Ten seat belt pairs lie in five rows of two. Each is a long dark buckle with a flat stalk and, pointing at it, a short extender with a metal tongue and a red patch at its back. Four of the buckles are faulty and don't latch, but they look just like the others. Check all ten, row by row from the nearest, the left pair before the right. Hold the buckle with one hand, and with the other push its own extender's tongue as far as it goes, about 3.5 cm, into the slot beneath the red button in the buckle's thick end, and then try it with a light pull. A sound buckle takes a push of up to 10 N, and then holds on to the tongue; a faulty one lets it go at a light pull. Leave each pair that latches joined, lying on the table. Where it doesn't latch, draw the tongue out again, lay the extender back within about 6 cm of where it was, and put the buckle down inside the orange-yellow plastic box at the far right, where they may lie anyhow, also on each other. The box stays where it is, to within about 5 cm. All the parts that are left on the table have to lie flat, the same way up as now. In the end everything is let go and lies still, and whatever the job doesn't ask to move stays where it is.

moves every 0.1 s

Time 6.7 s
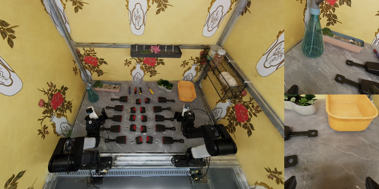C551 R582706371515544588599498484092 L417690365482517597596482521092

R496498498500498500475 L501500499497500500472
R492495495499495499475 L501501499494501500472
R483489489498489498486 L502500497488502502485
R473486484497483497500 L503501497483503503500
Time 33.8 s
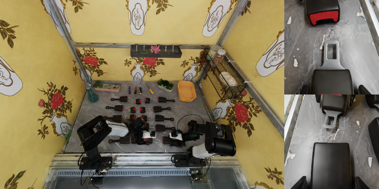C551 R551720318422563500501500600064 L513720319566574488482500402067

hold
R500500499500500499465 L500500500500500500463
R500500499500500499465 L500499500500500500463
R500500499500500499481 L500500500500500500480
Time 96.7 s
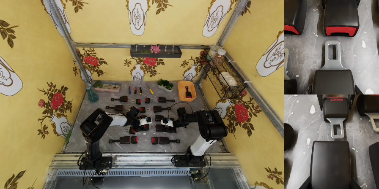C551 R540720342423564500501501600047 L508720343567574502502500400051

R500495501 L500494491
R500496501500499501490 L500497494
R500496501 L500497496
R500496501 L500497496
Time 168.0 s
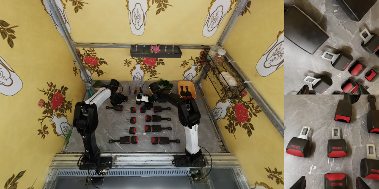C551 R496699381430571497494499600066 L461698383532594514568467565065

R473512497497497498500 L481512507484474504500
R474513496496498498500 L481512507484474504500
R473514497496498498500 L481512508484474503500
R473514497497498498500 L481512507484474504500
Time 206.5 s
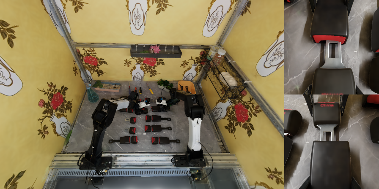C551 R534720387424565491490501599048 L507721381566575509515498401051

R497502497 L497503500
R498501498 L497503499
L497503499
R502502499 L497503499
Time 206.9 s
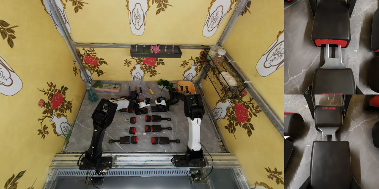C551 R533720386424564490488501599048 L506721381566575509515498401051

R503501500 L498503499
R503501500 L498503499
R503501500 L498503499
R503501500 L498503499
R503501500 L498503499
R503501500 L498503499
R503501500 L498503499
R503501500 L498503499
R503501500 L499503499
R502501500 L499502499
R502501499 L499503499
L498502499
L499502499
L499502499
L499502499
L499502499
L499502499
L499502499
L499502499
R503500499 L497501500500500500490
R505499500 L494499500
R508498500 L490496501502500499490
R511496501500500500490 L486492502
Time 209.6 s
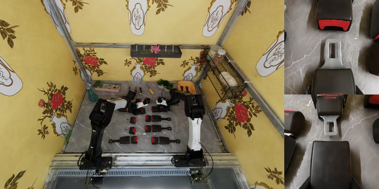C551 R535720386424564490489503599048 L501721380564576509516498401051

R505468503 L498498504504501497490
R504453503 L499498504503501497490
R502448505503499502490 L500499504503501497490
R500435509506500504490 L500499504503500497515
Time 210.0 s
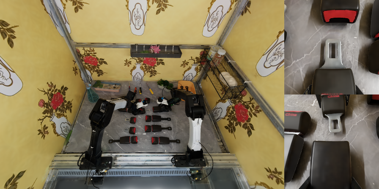C551 R537717384426566486490509599048 L501721380564576509516498401052

R499427512508501505490 L500499504503500497515
R499432511508501505490 L500498504503500497513
R507437516507507504490 L504494506504501496500
R515444519506512503490 L504491506504501496500
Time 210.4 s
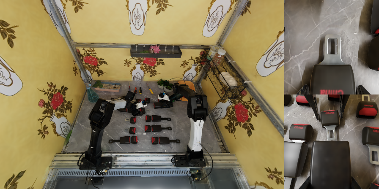C551 R539705386427567490493507600048 L499722380564577509517497401065

R525451526505519502490 L504479506503501496500
R531454533507523501490 L504467506504501497500
R521460528508517502490 L505467507504501496500
R519463528509517501490 L507453509506502495500
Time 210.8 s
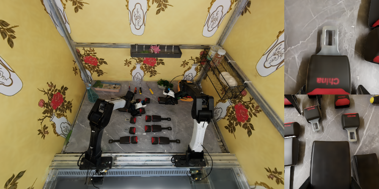C551 R549699392429570505515509598048 L496721378560580506519494402065

R520466528508518501490 L511439514508503492500
R516467526508515501490 L514436516510503491500
R523464530510518500490 L509436522512504489500
R528461534510521499490 L503443524513505489500
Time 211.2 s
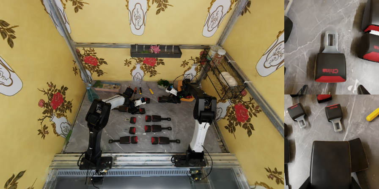C551 R556698397434573515533511594048 L495713379559581506520493402065

R521462530511516500490 L503454522512505490500
R523461532512517500490 L500459524512507489500
R526460535512519499490 L498461526513509488500
R520461531512514499490 L503462524513509487500
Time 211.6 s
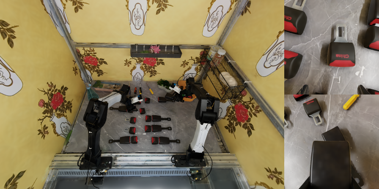C551 R563698401440576524549511587048 L489709382558581507520494402065

R525457534513517498490 L500467526513509487500
R529454538514519497490 L498472525512510488500
R522452536516515498490 L504474522511510488500
R527449541517517497490 L500477525511510488500
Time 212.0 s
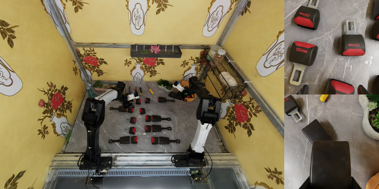C551 R572698406450580533566511574048 L481706388560580509518498402065

R530448543517519496490 L497480525511510488500
R524449539517514496490 L502480522511509488500
R528451541517517495490 L498480524511509488500
R532455542515519495490 L496479526512510488500
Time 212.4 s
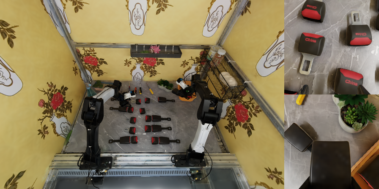C551 R580694411461582542579506561048 L475706392561579508514498401065

R538458546515523494490 L493478531513511488500
R543460550515525493490 L488480532512510488500
R545468550513526493490 L487481530512510488500
R546473549512527493490 L488482528512510488500
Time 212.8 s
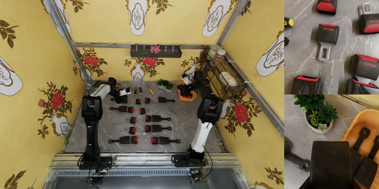C551 R592691420479584551592499540048 L466705400563577509511502401065

R546475548512527493490 L488483527512511488500
R546475547512527493490 L488484527512511488500
R543480544512525493490 L490484526511510489500
R537485538512521493490 L494485521510509489500
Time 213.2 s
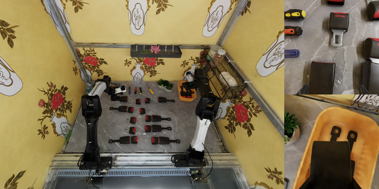C551 R603694429499585553599492515048 L457705407565575508506505400065

R531489532511517494490 L500485517510508489500
R526486530512513494490 L504485514510508489500
R522480532514510495490 L507485514510507490500
R519475531516508495490 L508485516510506490500
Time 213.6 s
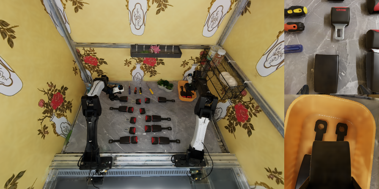C551 R609702430508587549599490502048 L453705408566575506502506400065

R517471532517506495490 L508485515509505490500
R515470532517504495490 L509485515509504490500
R514472531516503495490 L509486514509504490500
R513474530515503496490 L509486514509503490500
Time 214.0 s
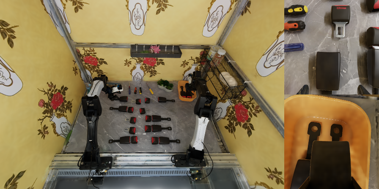C551 R611703431512586549599488497048 L452706409567574505501506400065

R513473530515503496490 L509486515510503490500
R512469530516502496490 L510486514510503491500
R512467529516501496490 L511485515510503491500
R511465529516501496490 L512485515510503491500
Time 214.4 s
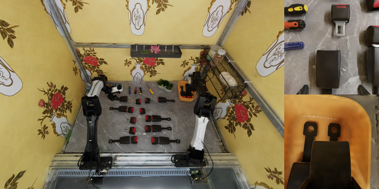C551 R612706432513587548599488495048 L451706409567574505501506400065

R510465529516500496490 L512485515510503491500
R509466528516500496490 L512486514510503491500
R508466527515500496490 L512486514510503491500
R508466527515500496490 L511488513509503491500
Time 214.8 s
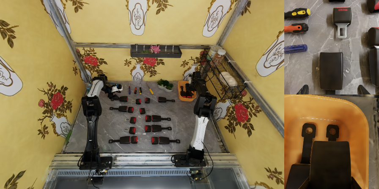C551 R612705432514586549599487493048 L452704411569572507500509400065

R508466527515499496490 L510490510507502493500
R507469524514499497490 L508493506504501495500
R505476519511499497490 L505496502502501497500
R503485512507499498490 L503498500
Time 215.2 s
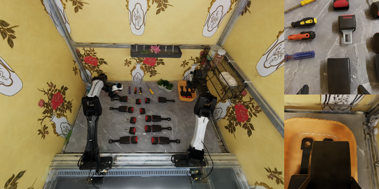C551 R614699437516580557599486492048 L453702413573568510499515401065

R501490507504499499490
R500494504
R499497502
hold
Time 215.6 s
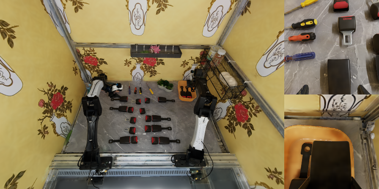C551 R614697439517579560599485491048 L454702413573567510499515401065

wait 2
R499506501
R499511502
R499523503500499500490
R498536503500498500490
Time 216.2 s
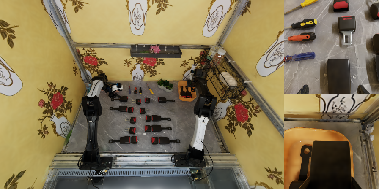C551 R615697440517578561598485491048 L454702413573567509499515401065

R498545500
R498549498
R498539498
R498527499
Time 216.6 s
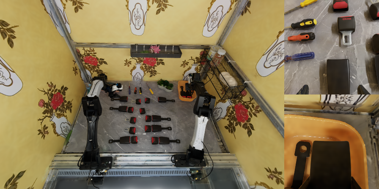C551 R615708440517578560598484493048 L454702413573567509499514401065

R498517499
R498512499
R497512497499499501514
R497514495498499501509
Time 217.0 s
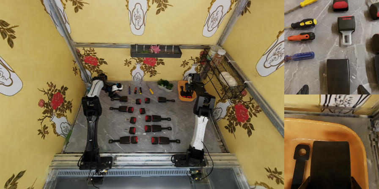C551 R615708442518576563598484492053 L454702413573568509499514401065

R497505494498499502507
R496498491495499502500
R496477491495499502500
R496459491496499502500
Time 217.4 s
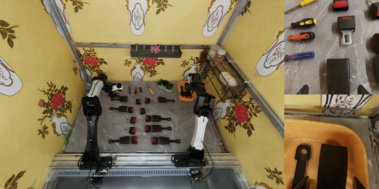C551 R615706442517576563598484493056 L454702413573568509499514401065

R484452489497495502511
R472455484496491502511
R459469477494486503507
R450478477495483503500
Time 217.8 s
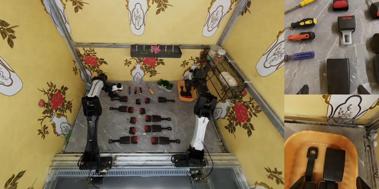C551 R612695441513576564599485498067 L454702413573568509499514401065

R444488476495481503500
R444496476494480503500
R447498478495480503500
R448497479497480503500
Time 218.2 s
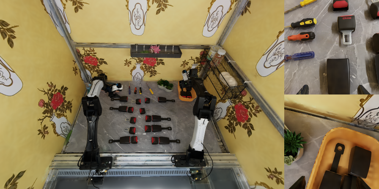C551 R594694436498578563597487519067 L454702413573568509499514401065

R463495482498486503500
R462492484499486503500
R460491484499485503500
R452493480498482503500
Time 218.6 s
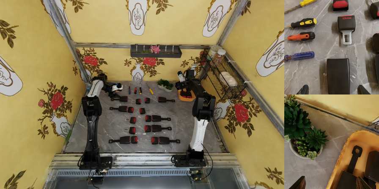C551 R584694433488578561594489532067 L454702413573568509499514401065

R460494482498485502500
R459494482498485502500
R459495481498484503500
R454496478498483503500
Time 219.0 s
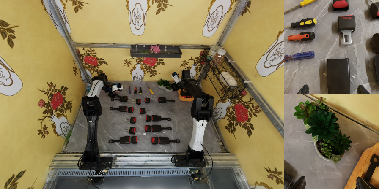C551 R572694430478578559588490546067 L454702413573568509499514401065

R463495481498486503500
R461495480498485503500
R460496480498484503500
R454498477497482503500
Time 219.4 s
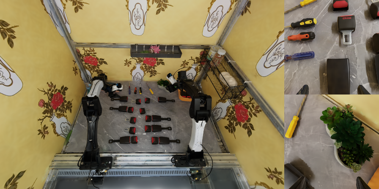C551 R563694428470578555582491556067 L454702413573568509499514401065

R463497479497486503500
R460499478497485503500
R460502476496485503500
R455503474496482503500
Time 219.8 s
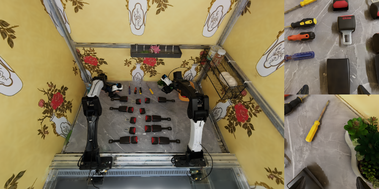C551 R550695425460577550572492569067 L454702413573568509499514401065

R464502477496486502500
R462504476495485502500
R462508476494484502500
R457510474494482503500
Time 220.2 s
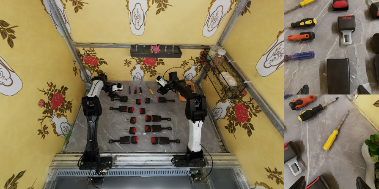C551 R538694422452575545562492578067 L454702413573568509499514401065

R465510477493486502500
R463514477493485502500
R462517478492484502500
R457519476492482502500
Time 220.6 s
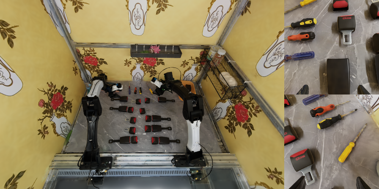C551 R527695419445574538550492586067 L454702413573568509499514401065

R465518477492486501500
R464517475491485501500
R463516475491484501500
R458517475492482502500
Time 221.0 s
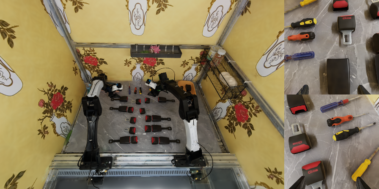C551 R517696417440574531539493592067 L454702413573568509499514401065

R467518474491486501500
R468519473490486500500
R472517475491487500500
R473515478491487500500
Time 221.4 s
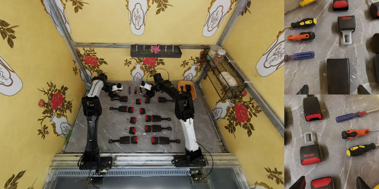C551 R505699414435573522525493597067 L454702413573568509499514401065

R476516475491488500500
R479516476490490500500
R486515477490492500500
R488514480491493499500
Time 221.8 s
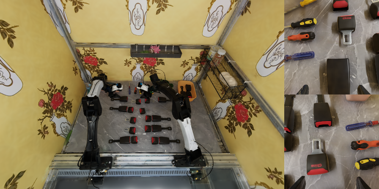C551 R499700411433573516517493598067 L454702413573568509499514401065

R490513481491494499500
R490513481491494499500
R489514480490494499500
R489515480490494499500
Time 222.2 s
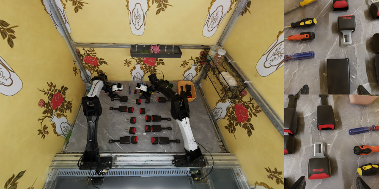C551 R496700411432572514513493599067 L454702413573568509499514401065

R490515480490494499500
R493514480490495499500
R496513481491496499500
R498512483491497499500
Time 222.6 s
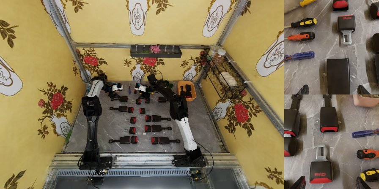C551 R494701410432572512510494599067 L454702413573568509499514401065

R498512483491498499500
R498512483491498499500
R498512484491498499500
R499512485491498499500
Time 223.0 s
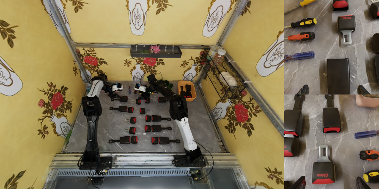C551 R494701409432572510509495599067 L454702413573568509499514401065

R500511488493499498500
R501507493495499499500
R501500497
R500497500
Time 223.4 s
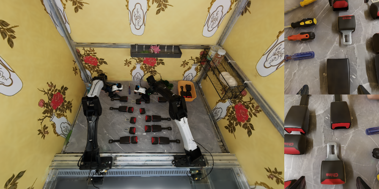C551 R494705405433574503508503600067 L454702413573568509499514401065

R500496502
R500496503
R500497503
R500498502
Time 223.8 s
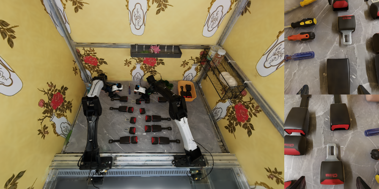C551 R493704406432573504508502600067 L454702413573568509499514401065

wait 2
R500506501 L500505500
R500511501 L500510500
R499522502 L500522499
R499532501 L499530497498499499500
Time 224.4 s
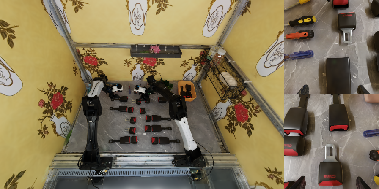C551 R493705406432573505508501600067 L454706412573568509499513401065

R499534499 L499527498
R500533499 L500519501
R499526500501500499500 L500515503
R499521501 L500515501
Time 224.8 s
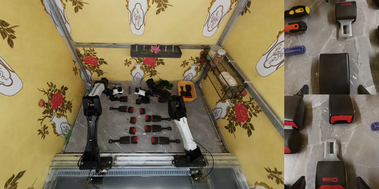C551 R493713406432573504508502600067 L454713412573568508499513401065

R499519500 L500513500
R499517499 L500511499
R500518498 L500510499
R500518498 L500510499
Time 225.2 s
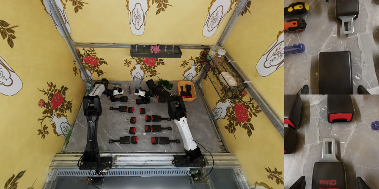C551 R493715407432573505508500600067 L454715413573568510499515401065

R500519498 L500513498
R501519497 L500515497
R501517497 L500514496
R501515496 L500511496
